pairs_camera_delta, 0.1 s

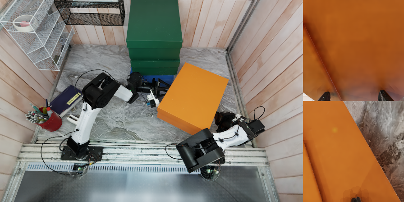R 326 60 838, -23 -52 82, -9 85 52, 0. L 91 -61 900, 99 10 -8, 2 51 86, 51. Camera 860, 0 -49 -87

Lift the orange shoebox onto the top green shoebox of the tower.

R: position x=-20 y=-24 z=-42 rotation rx=+5.1 ry=-10.8 rz=+6.6 | L: position x=+20 y=+7 z=-37 rotation rx=+0.1 ry=+1.7 rz=+3.7 grip=-1
